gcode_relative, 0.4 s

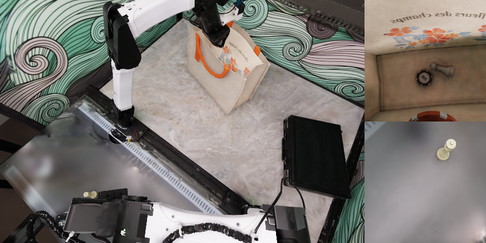R -244 73 175, -29 44 -85, 72 69 11, 55. L 425 140 249, 43 -17 -89, -39 -92 -1, 38. Camera -96 -78 712, 33 25 -91, 60 -80 0

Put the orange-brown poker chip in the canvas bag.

T1 G91 G1 X-13.5 Y42.7 Z-36.1 A-2.0 B2.1 C-6.2 S55.0
T2 G91 G1 X4.0 Y0.2 Z-7.4 A-0.3 B-0.3 C0.5 S64.5
